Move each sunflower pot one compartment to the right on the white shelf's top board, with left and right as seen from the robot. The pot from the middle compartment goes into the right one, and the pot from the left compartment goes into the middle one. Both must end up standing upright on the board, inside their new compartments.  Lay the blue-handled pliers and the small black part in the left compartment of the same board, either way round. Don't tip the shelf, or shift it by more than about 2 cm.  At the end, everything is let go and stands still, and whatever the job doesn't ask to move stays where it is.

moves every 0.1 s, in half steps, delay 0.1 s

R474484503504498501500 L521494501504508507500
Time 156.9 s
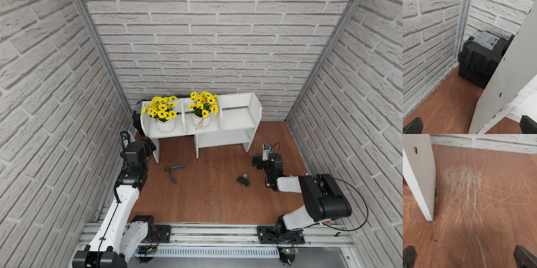C550 R586700378506545589600491498095 L422653365464533588587477544094

R448468505508494500500 L541490500510514514500
R426454509513492501500 L558484499513520519500
R424438512517494502500 L560476499518520522500
R429432514519498503500 L556464500523518523500
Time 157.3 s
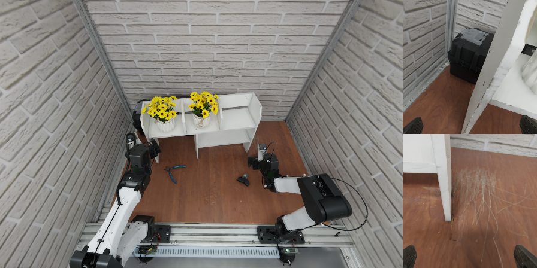C550 R575697378499543590599490505095 L431654364473529592592481533094

R433432511520500505500 L556464500525516524500
R434434509520500505500 L559462503525514524500
R434432507520502505500 L560460509525514523500
R433428505520502505500 L559458513525512523500
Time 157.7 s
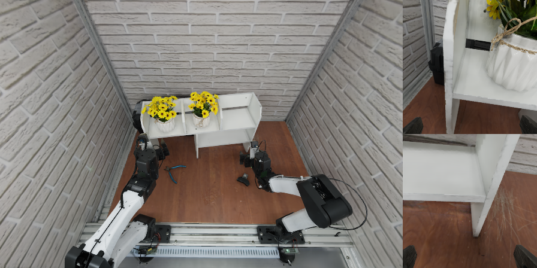C550 R562690378495536593599491509095 L443651365483517597598489519094

R433424505520502507500 L555462521524508521500
R436426502519502508500 L553468528522504521500
R436428500517502508500 L550470532520500520500
R435428496516504506500 L528472521516498514500
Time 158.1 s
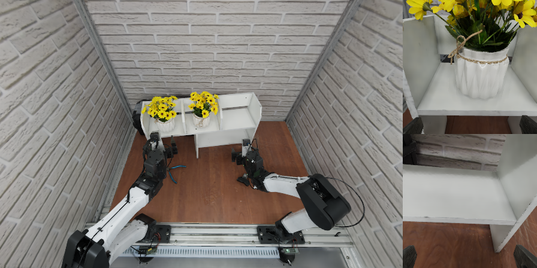C550 R550681378490528595599492512095 L454649369489509599599498511094

R434428494516504506500 L506470509514496507500
R436430494516504506500 L491458498516494500500
R439434495514504507500 L491466498512494499500
R437440496514504507500 L493474498510496499500
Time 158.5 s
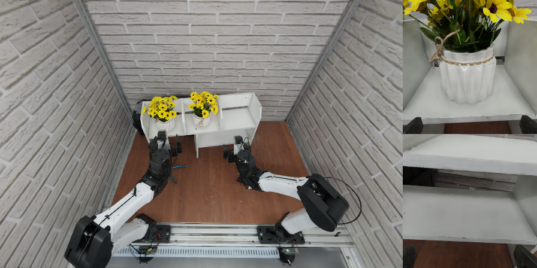C550 R537671377487520597599493514095 L456648371489506599599501511094

R434444494512504505500 L493478498508496500500
R434448493512504505500 L495482497506496500500
R434444493512506505500 L498488499
R434444494511506503500 L498492499
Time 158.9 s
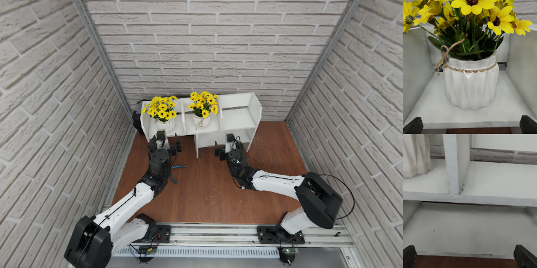C550 R525662376485513598599496516095 L454646370486503599599501514094

R433444497509506504500 L500496500
R434446499509506504500
R438452500509506502500
R456468499506506498500
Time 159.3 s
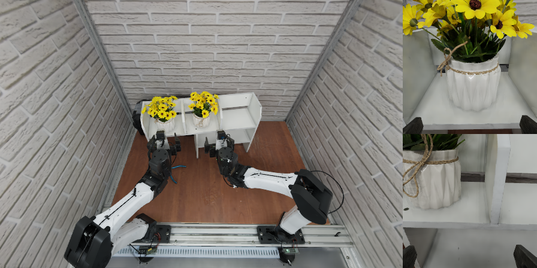C550 R513653375484507599599499516095 L454646370486502599599501514094

R465474501506504498500
R470478504504504499500
R469476506504504499500
R468478504
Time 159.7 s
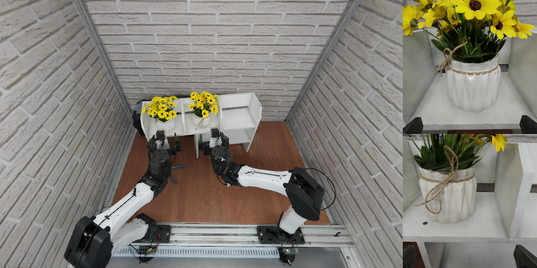C550 R508649376485504599599499515095 L454646370486502599599501514094

R474482503504502499500
R478488502
R480490501
R478486502
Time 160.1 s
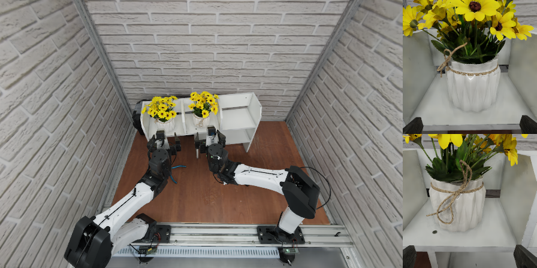C550 R505648376486503599599499515095 L454645370486502599599501514094

R478484502504502501500
R480486501
R485494500
R489492499
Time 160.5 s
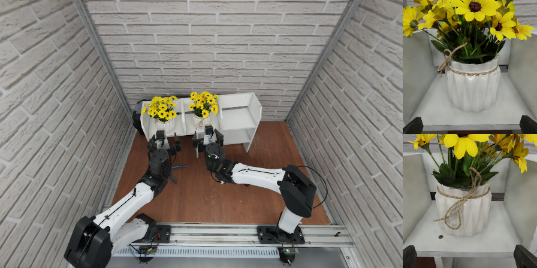C550 R502647377486503599599498514095 L454645370486502599599501514094

R493490498
R493490498
R493490498
R493490498
R493492498
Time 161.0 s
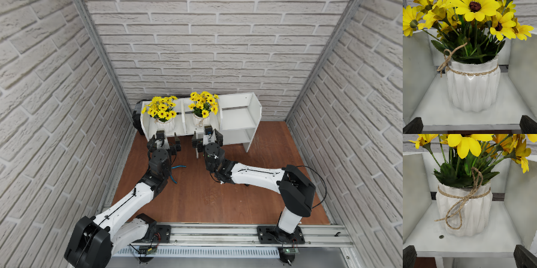C550 R502646377486502599599498514095 L454645370486502599599501514094

R496494501
hold
hold
hold
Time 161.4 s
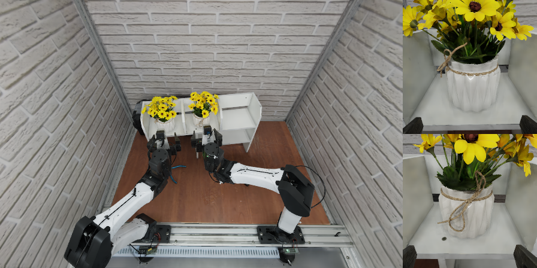C550 R501645377486501599599499514095 L454645370486502599599501514094

hold
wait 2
R496500530 L499502529
R491500558 L497502559
R490502556 L496502557
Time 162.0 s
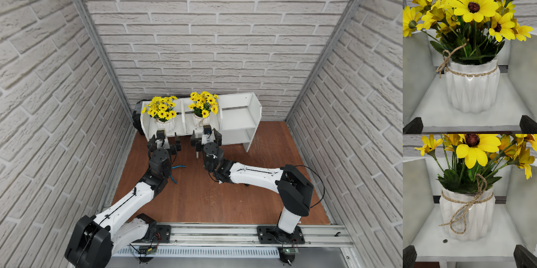C550 R499644379487500599599500513095 L455645374486503599599501514094

R496508565 L493500560501504498500
R494510566497498495500 L495490559505506497500
R491508554497496495500 L495486551507504496500
R493514553494496493500 L499492550505504497500
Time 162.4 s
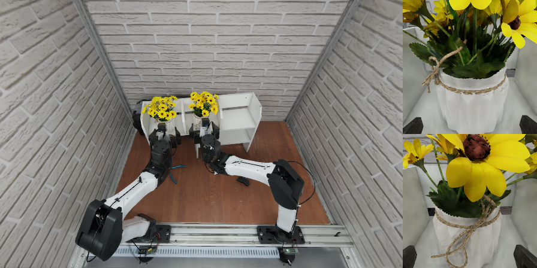C550 R499643389488499599599501512095 L453647383486505599599502514094

R494518547494496493500 L497494544505504497500
R492516548495496495500 L494490547506502498500
R497518536495496495500 L494494533
R497520530494496493500 L496496526
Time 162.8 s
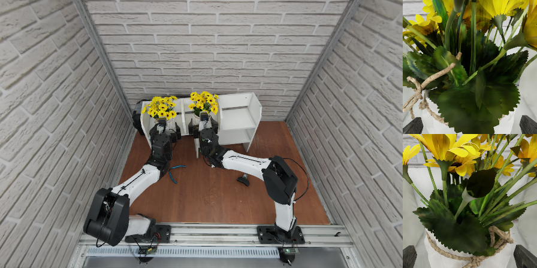C550 R498643396488499599599501512095 L453647390487504599599502513094

R497516528495496495500 L496494524
R497514530495496495500 L493494527
R499516529495498495500 L492496525
R501518527495498495500 L493498522
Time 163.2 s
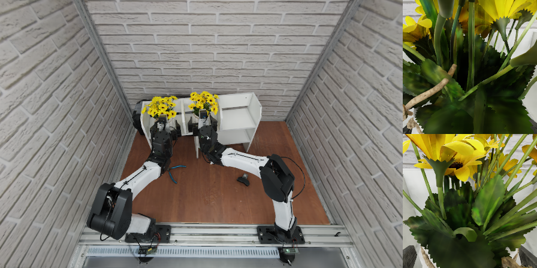C550 R497643399488499599599501512095 L453646393487504599599501513094

R498518525495498495500 L493498522
R498518525495496495500 L494500524
R499518521495496495500 L495500520
R500518515495496495500 L497500513
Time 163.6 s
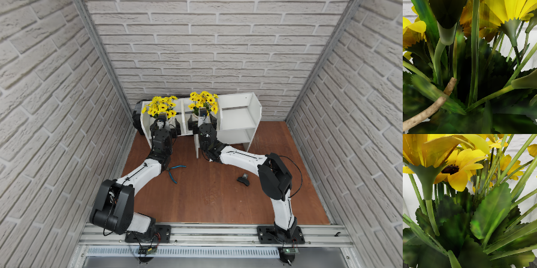C550 R497643402488499599599501512095 L452646396487504599599501513094

R501518510495498495500 L496500507
R502516508495498495500 L497498505
R502516508495498495500 L497500505
R502516508495498495500 L497500505
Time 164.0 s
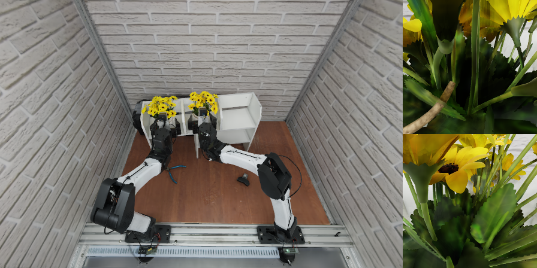C550 R497644402487500599599500513095 L452646396487504599599501513094

R502514508 L497500505
R502510506 L497500503
R501506502
hold
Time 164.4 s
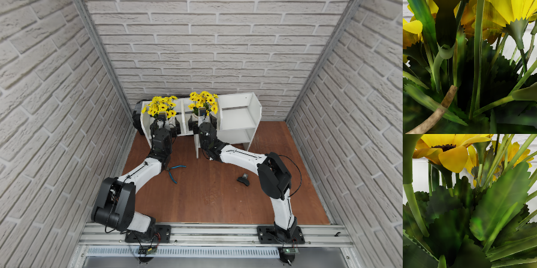C550 R497646403487503599599498513095 L452646397487502599599501513094

hold
hold
hold
R500498500502500501478 L500502500498500501477
R500498500502500501478 L500502500498500501477
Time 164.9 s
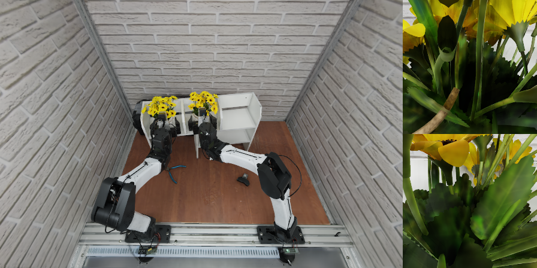C550 R497646403487503599599498513089 L452646397487502599599501513089

R500498500501500502484 L500502500498500501483
R500498500501500502484 L500502500498500501483
R500498500501500502484 L500502500500500500483
R500488500 L500492500
R500478500 L500482500
R502458493 L500464494
R502440485 L502444485
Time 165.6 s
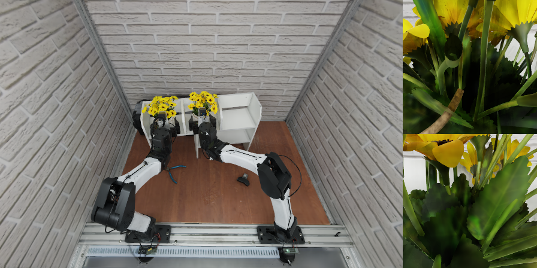C550 R497646403487504599599497514089 L452646397487504599599501513089

R504440484 L500446484
R507442486505500505490 L499448482508500498490
R509444487508500506490 L500448485512500497490
R509444487508500508490 L501448487513500495490
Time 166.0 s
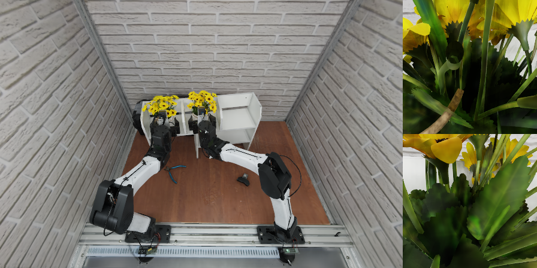C550 R496645404487506599599496514089 L452645396487509599599503512089

R509444487508500508490 L501448489513500495490
R509444487508500508490 L499448490513500495490
R507444488508500508490 L499450490515500494490
R507446488508500508490 L500456494515500496490
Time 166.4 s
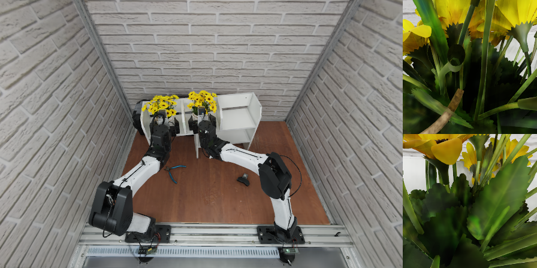C550 R497645403487506599599495514089 L452643396487508599599503512089

R506452490508500508490 L499470496512500497490
R502466493506500507490 L500482500508500498490
R498484499 L501490502
R496498501 L501494502
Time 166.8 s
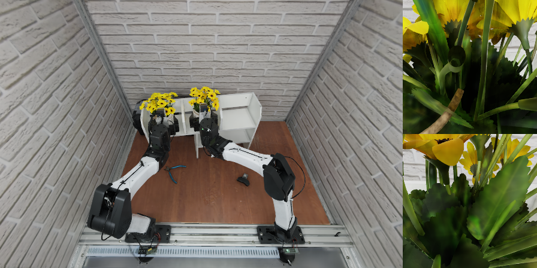C550 R498638402486502599599498514089 L452640395487504599599501512089

R496504501 L500496500
R496506501
R498504501
R499506502 L500504500
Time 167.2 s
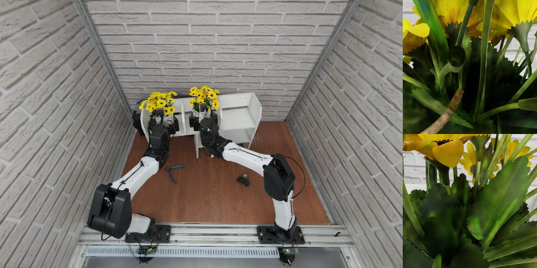C550 R498638402486502599599499514089 L452638395487502599599501512089

R499506502 L500504500
R499508502 L500504500
R499508502 L500504500
R499508502 L500504500
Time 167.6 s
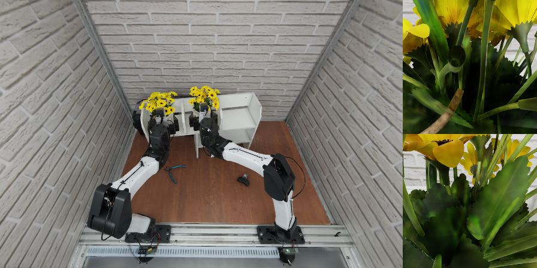C550 R498637402486501599599499514089 L452638395487502599599501512089

R499510502 L500504500
R499510502 L500504500
R507508473 L509504473
R514508445 L516502444
R519506431 L519504431
R528486418 L517510423
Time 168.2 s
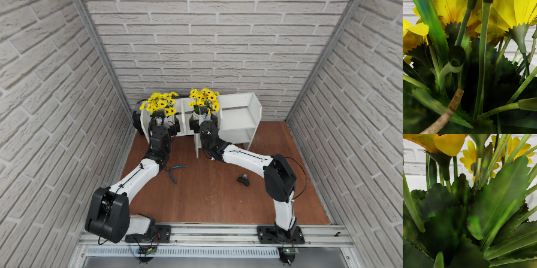C550 R498643396486505599599496514089 L455635389490499599599499510089

R538464416505502505490 L516522426492494502490
R544464422506504507490 L514538434486494504490
R551472427503504505490 L523542436487494505490
R558484429 L529542439487492505490
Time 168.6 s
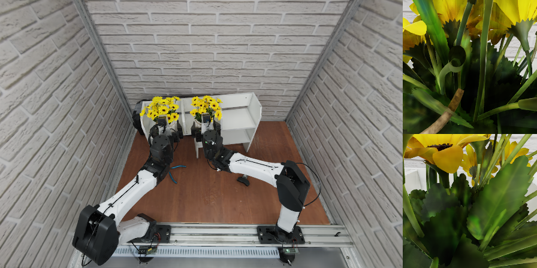C550 R501638384485502599599498515089 L459632377490497599600498509089

R558494437 L529542447487492505490
R569496449 L538540457487492507490
R578496457 L544540464487490507490
R576500466 L544540472487488507490
